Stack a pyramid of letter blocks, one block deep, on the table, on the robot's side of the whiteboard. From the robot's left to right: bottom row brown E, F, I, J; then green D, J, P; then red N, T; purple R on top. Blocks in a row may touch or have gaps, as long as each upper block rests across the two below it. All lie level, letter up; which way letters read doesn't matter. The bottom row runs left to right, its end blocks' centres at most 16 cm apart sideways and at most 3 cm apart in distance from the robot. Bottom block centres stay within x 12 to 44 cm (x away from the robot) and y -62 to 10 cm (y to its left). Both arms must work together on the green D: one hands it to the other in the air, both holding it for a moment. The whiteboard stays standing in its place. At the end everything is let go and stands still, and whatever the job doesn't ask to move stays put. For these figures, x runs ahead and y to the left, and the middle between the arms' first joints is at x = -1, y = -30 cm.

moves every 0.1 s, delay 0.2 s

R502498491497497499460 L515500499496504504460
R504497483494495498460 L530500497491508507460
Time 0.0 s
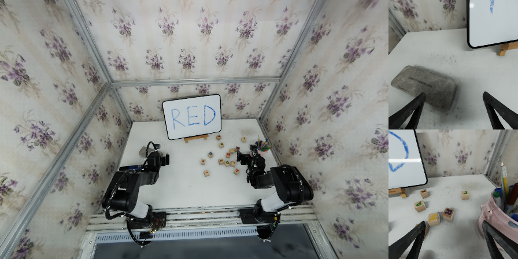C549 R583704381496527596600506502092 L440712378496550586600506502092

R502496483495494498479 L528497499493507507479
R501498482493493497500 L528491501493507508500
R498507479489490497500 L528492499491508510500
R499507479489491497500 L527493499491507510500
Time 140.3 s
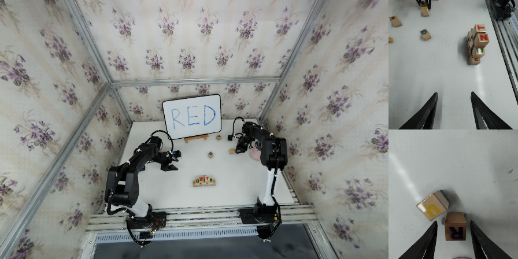C549 R577725395476597507537502593052 L474701350569572502504499400052

R500500500500500500460
R499500500499500500460
R499500500500500500467
R499500500500500500472
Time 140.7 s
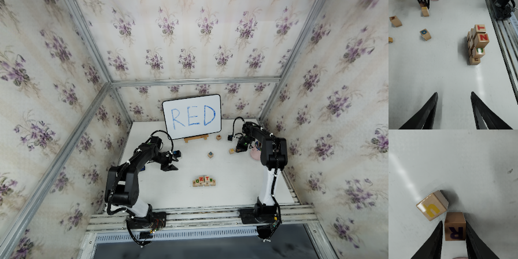C549 R577725395476597508537502593031 L474701350569572502504499400052

R499500501500500500472
R499500500500500500472
R499484500
R500468500
R495448497
R491432494501499500490
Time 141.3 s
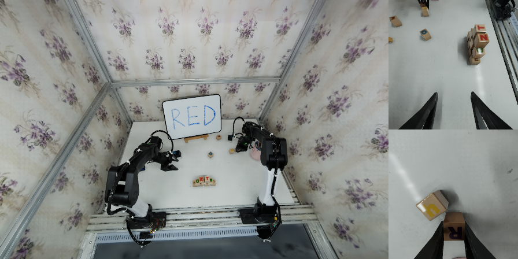C549 R577724395476597507537503593028 L474701350569572502504499400052

R482437482501497500490
R473446472501495500490
R467458465500494500490
R476473471499496500490
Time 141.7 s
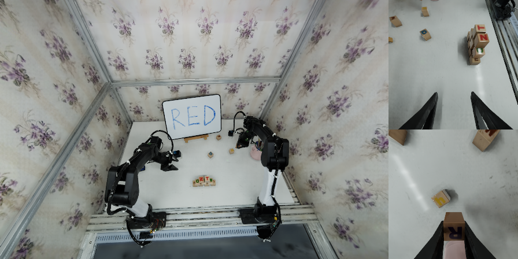C549 R575711394476597507535502594028 L474701350569572502504499400052

R477480472500497500490
R476482471501498500490
R470480468502497500490
R475478479504497500490
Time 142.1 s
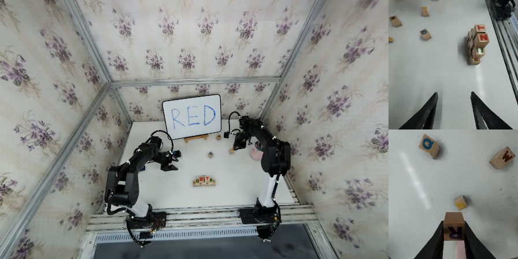C549 R566706385476597503528504596028 L474701350569572502504499400052

R475479481505497500490
R476482478504498500490
R472483472503497500490
R477482479504498500490
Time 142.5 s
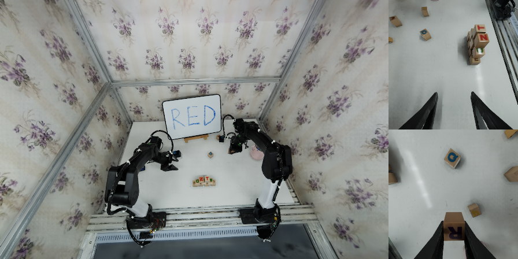C549 R557703376475597501523505597028 L474701350569572502504499400052

R477481480504498500490
R476483478504498500490
R472483473504497500490
R478484479504498500490
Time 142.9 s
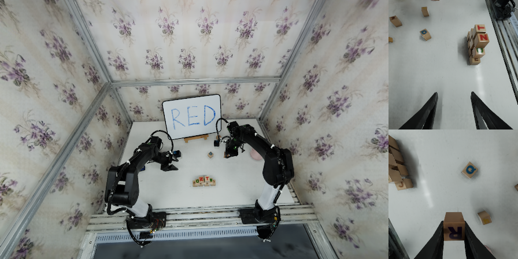C549 R548701368475597499517505598028 L474701350569572502504499400052

R478483480504499500490
R478484478504499500490
R474484472503498500490
R479484478504498500490
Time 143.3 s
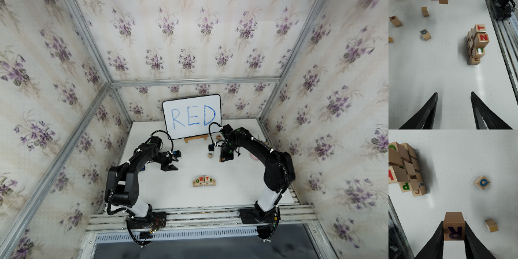C549 R540699360476597498511505599028 L474701350569572502504499400052

R479484479504499501490
R479485477503499501490
R474484473503498500490
R479485478503499501490
